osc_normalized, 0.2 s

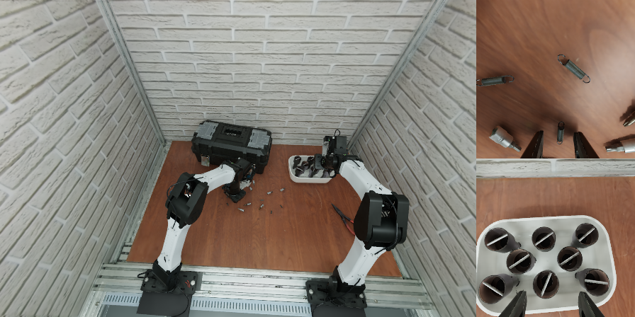R 505 -317 155, 63 -4 -78, -5 -100 1, 49. L 358 89 19, 2 -1 -100, -68 -74 0, 25. Camera -93 37 870, 64 5 -77, 6 -100 -1

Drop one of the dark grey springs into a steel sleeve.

[0.005, -0.010, 0.005, 0.001, -0.009, 0.000, -0.07, 0.001, -0.001, 0.004, 0.000, 0.000, 0.000, 0.49]
